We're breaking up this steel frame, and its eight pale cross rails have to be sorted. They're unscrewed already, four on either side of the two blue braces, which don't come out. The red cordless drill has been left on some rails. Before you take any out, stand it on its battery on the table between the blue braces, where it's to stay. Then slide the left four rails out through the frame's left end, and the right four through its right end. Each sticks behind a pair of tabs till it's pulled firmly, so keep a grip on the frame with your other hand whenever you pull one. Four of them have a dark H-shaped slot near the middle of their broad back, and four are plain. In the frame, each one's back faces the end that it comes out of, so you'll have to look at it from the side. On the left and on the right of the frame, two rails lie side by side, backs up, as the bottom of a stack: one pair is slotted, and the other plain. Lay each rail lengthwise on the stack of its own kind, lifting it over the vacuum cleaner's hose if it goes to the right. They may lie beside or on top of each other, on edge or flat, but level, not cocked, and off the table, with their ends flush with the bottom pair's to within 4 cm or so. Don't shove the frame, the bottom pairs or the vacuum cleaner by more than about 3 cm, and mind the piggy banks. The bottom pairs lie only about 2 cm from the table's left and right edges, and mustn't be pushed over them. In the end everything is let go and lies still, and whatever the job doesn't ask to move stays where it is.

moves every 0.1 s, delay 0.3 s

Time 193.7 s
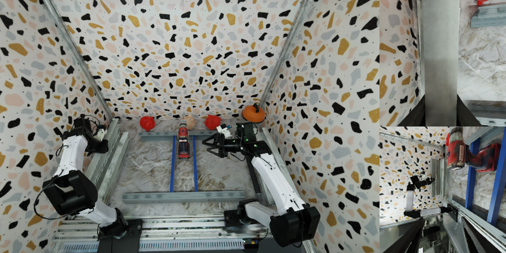C547 R516643355410537522539592502068 L380674369494594533600506500035

L505503501500501497490
L502503501
L501503501
L500503501
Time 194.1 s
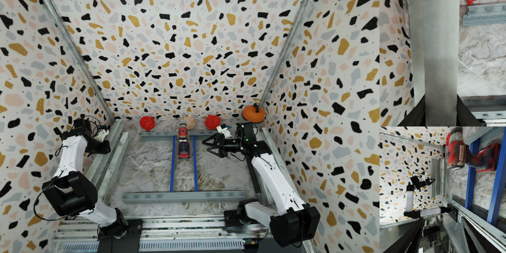C547 R516643355410538522539592502068 L384674368501594533600500497035

L499503500
L499503500
L499503501
L499502501
L499501502
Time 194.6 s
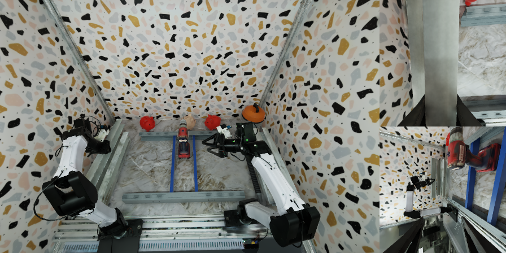C547 R516643355410538522539592502068 L385674368502594533600499496035

L499501502
L499501502
hold
hold
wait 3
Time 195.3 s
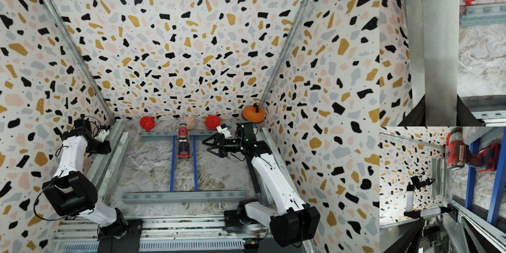C547 R516643355410537522539592502068 L385674368502594533600499496035

L500514500501500500490
L502527500503500500490
L501533504505500501490
L498525511509500503490
L496512515512500504490
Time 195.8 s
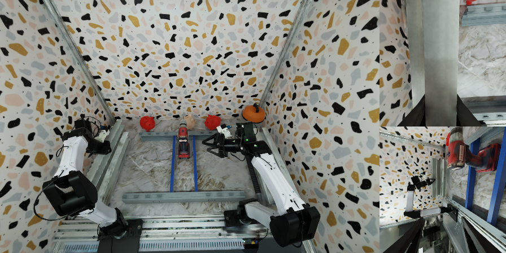C547 R516643355410538522539592502068 L385677368502595533600499496035

L496508514511499503490
L498505508508499502490
L499503505506499501490
L501501502504500500490
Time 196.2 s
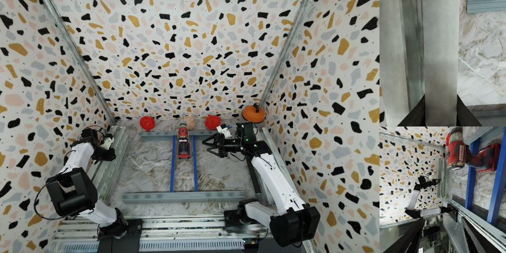C547 R516643355410538522539592502068 L385691367503595532600498496035

L502500499502500500490
L503499498
L503499498
L502499498
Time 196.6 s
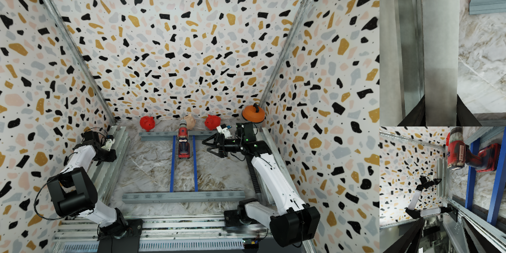C547 R516643355410537522539592502068 L384694368501593535600500496035

L502499498
L502499498
L502499498
L502499498
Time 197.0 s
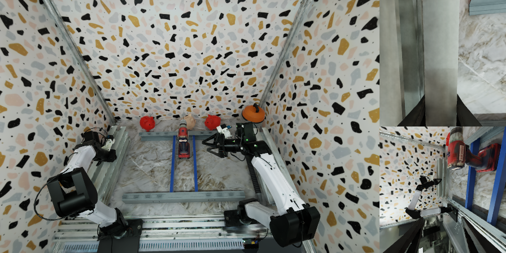C547 R516643355410537522539592502068 L384694368501593536600500496035

L502499498
L502499498
L502499498
L502499498
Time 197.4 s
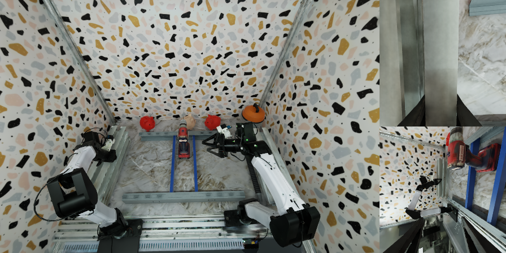C547 R516643355410537522539592502068 L384694369501593537600501496035

L501499498
L501499498
hold
hold
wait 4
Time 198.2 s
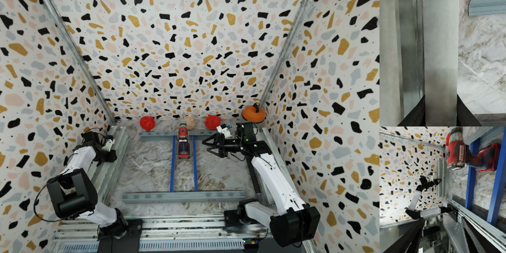C547 R516643355410537522539592502068 L385694368501593537600500497035

L500500500500500500516
L500500500500500500516
L500500500500500500515
hold
L499501501
L499501502
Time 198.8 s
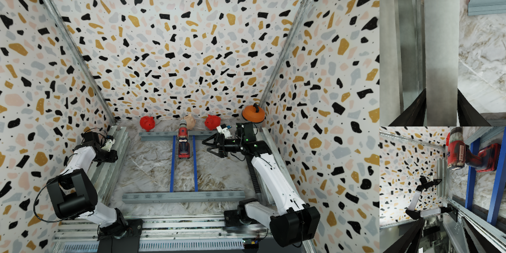C547 R516643355410537522539592502068 L385694368501593537600500497049

L501503499498500499500
L502504496497500499500
L503490491495500498500
L503475488495500498500
L501461491497500499500
L500453493
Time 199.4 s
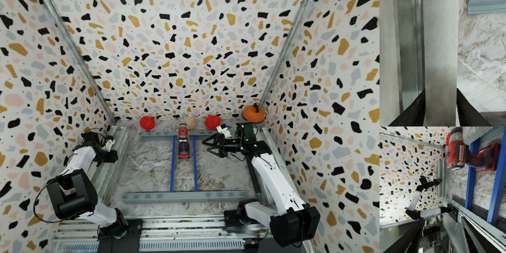C547 R516643355410537522539592502068 L386694367502593535600499497049

L500458494500500500500
L500466495500500500500
L499478496500500500500
L498484498500500500500
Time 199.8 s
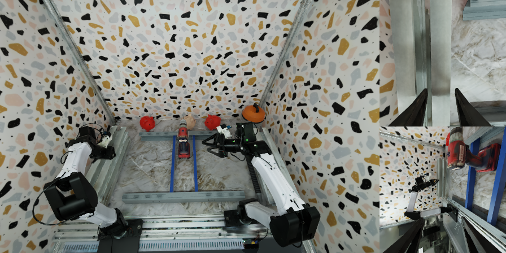C547 R516643355410537522539592502068 L386682366502594535600499497049

L497490499
L497494500
L497497500
L497498500
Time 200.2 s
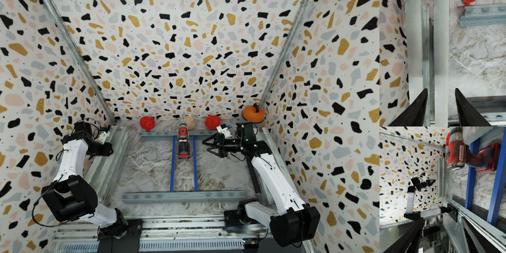C547 R516643355410537522539592502068 L386674366502593536600499497049

L497497500
L496497501
L497498501
L498498501
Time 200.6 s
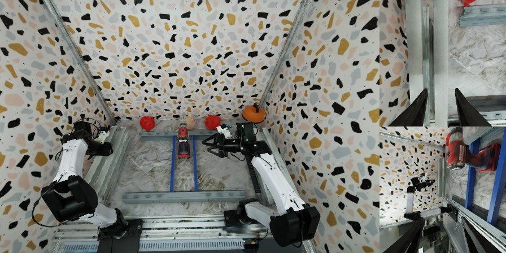C547 R516643355410537522539592502068 L386674366502593536600499497049

hold
hold
hold
hold
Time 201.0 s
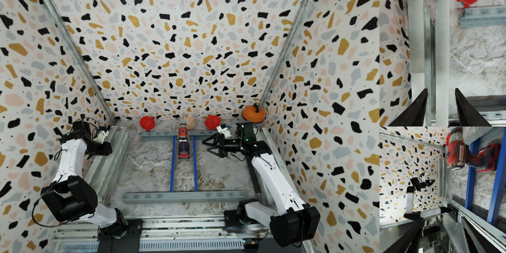C547 R516643355410537522539592502068 L385673366502593536600499497049

hold
hold
hold
hold
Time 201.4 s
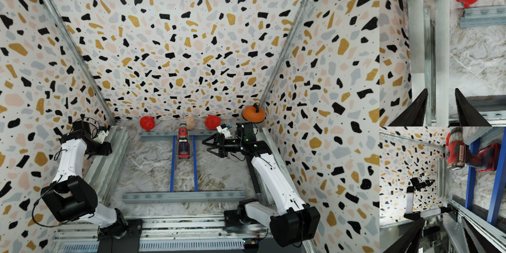C547 R516643355410537522539592502068 L385673366502593536600499497049

hold
hold
hold
hold
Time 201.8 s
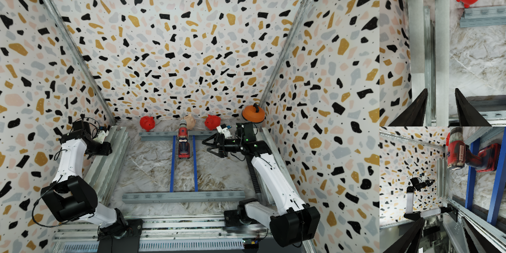C547 R516643355410537522539592502068 L385673366502593536600499497049

done
